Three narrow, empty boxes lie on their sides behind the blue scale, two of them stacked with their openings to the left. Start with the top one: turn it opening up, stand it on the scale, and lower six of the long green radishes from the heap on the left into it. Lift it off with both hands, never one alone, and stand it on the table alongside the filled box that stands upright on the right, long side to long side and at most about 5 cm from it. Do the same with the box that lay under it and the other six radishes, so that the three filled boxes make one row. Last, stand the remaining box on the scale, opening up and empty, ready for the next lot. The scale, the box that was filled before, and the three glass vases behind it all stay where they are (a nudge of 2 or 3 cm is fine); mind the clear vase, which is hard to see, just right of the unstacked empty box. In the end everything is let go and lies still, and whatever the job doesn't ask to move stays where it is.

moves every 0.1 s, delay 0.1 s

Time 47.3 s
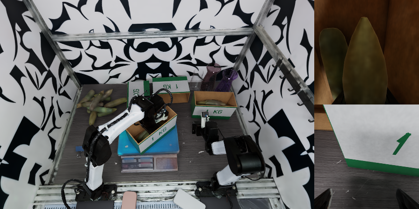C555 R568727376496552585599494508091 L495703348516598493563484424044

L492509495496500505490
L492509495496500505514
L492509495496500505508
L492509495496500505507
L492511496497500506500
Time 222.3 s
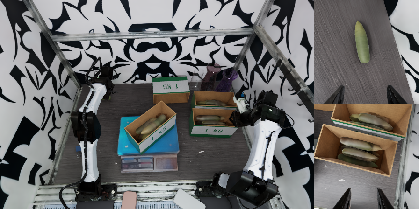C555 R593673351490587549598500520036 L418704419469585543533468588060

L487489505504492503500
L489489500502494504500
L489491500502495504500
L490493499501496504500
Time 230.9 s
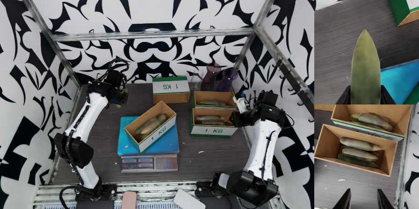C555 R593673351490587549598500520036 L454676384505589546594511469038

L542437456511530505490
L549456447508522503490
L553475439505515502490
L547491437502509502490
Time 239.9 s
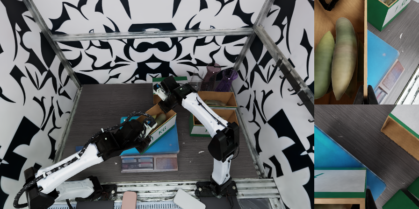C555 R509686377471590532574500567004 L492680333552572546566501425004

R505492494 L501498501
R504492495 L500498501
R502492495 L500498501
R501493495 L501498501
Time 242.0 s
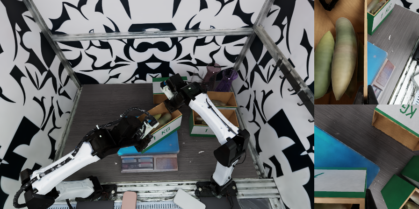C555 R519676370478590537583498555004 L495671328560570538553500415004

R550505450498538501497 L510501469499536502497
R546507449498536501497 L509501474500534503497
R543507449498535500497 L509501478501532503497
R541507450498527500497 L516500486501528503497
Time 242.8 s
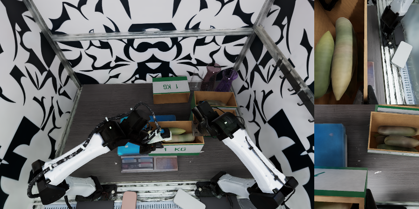C555 R552674338499590543600500502004 L509669316571570498498500400004

R555505496499487498496 L565505505499501503497
R555504506500485497496 L565506507498498504497
R556504512501485497496 L565508507498496505497
R561504520502488496496 L568506510499496502497
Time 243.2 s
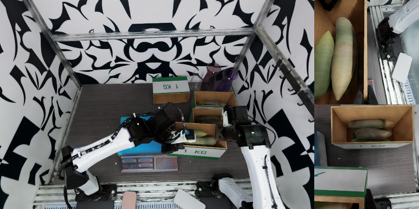C555 R577674333504590544600499493004 L532669315571570493489500401004

R567504526504491496496 L573504511500495500497
R562516531504492497497 L568514514500495498497
R558525533504494498497 L563522516501495497497
R543539531504494499497 L547535515501496497497
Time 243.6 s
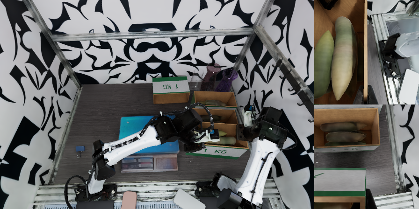C555 R599676334509589545599495490004 L554671317571570493489501401004

R535548530503494500497 L538542514500496498497
R529554527502496502497 L532547514499497498497
R528555525501497502497 L531549515499497498497
R524552522501498502497 L527546514500498497497
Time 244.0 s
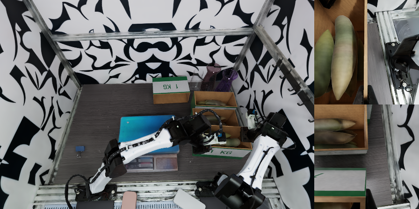C555 R608689338508589545600495492004 L564685319570571494490501400004

R519549519500499503497 L522543512500498498497
R511543516500499503497 L514538509
R506539513500499504497 L509534508
R502537509499499505497 L505532506499499500497
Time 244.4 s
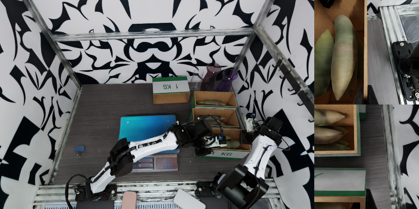C555 R613701340508589544600494493004 L568698321570571494491501400004

R498535507498500506497 L502530505499499502497
R498528506498500506497 L501523505
R498522506498500506497 L501518505
R499518506498500506497 L501513505
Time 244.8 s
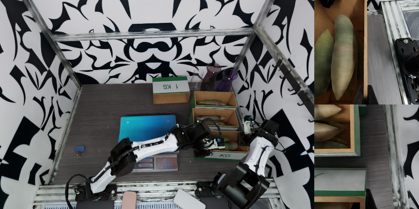C555 R613707340508589544600494494004 L568703321570571494491500400004

R499517506498500506497 L501512505
R498517506498500506497 L501512505
R498517506498500506497 L501512505
R497515504498500506497 L499510504
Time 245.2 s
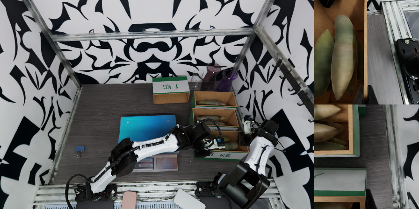C555 R613708341508589544600494494004 L569704322570571495492501400004

R496513502498501505497 L498508503
R497511501498501505497 L498508502
R497509499497502503497 L498508501
R497507497497502503497 L497507501
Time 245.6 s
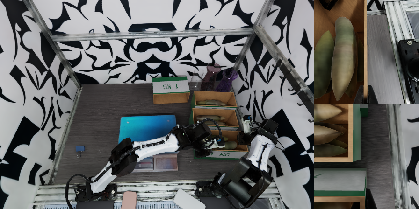C555 R613709343504589545600497496004 L569704323571571496494501400004

R498505496497502502497 L497507500
R498505495497502502497 L497507499
R498505495498502502497 L498506499
R498504495498502502497 L498506499
R498504495498502502497 L498506499
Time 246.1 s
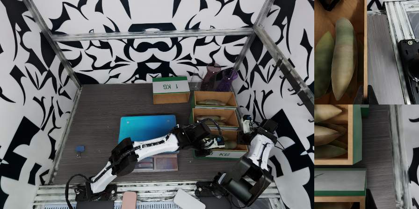C555 R613710343504589545600498496004 L569704323571571496494500400004

R498503495498502501497 L498506499
R498503495498502501497 L498506499
R498503495 L498506499
R499502495 L499506498
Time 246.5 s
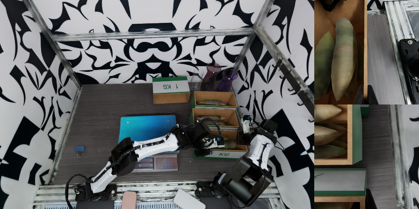C555 R613710343504589545600499495004 L569705323571571496494500400004

R499502495 L499506498
R499502496 L499506498
R499501496498501501533 L499505498500501501533
R499501496498501500533 L499505498500501501533
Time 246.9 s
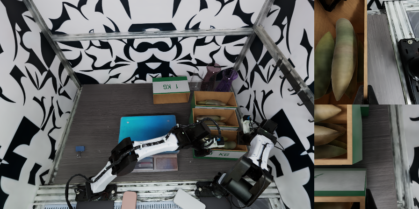C555 R612711343503589545600499495008 L569705323571571496493501400008

R501500497498501500523 L499505497499501501523
R507497501500501497500 L498505492498501502500
R510496503501502496500 L498505490497501503500
R510495503502501496500 L498505491497501503500
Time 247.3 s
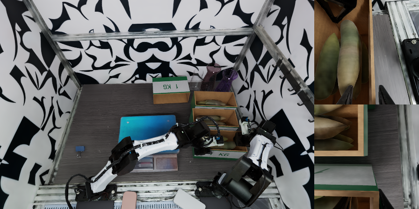C555 R610712341499591542600503496035 L569705325571570497493503400035

R510495503502501496500 L498504491497501503500
R509496503501501496500 L498504492497500502500
R502489497498501499500 L491497491496500506500
R494482490495500502500 L484490490495500509500
R493465491496500503500 L488467493498501506500
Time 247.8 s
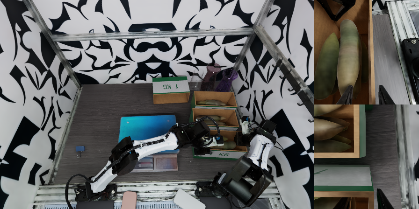C555 R611711341501591542600501495035 L568705325570571496493502400035

R492453491496500503500 L496445498503501500500
R490444497499499502500 L506420516514501488505
R486441500501497502500 L511403534525502478505
R469447507502490503500 L492425555533500480515
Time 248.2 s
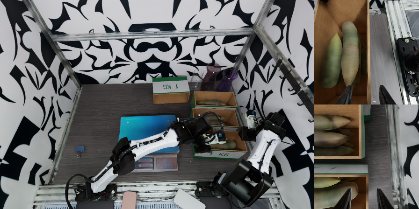C555 R612695342502590543600500495035 L567695325568574497492503400039

R454451515503484503500 L473443572538498483513
R448460518504481504500 L458452586542495485517
R452465517504483504500 L457450592545494484511
R465476511503488504500 L462446591548495484514
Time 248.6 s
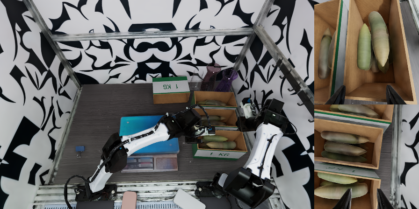C555 R601678349497588548599497512035 L555695344568572516493527404059

R475484508501492504500 L464446588549496486508
R485495504499496504500 L465446588550495489509
R491499502499498504500 L464444588551494491505
R494501500499499504500 L462440587551493492500
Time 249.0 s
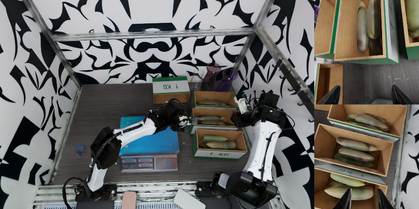C555 R595673351493586550598496520035 L539700369565563541496557418073

R495500500499499504500 L461437586551492494500
R495500500499499503500 L462441584548491495500
R495500501500499503500 L463449581545491496500
R496499501 L472475571536492497500
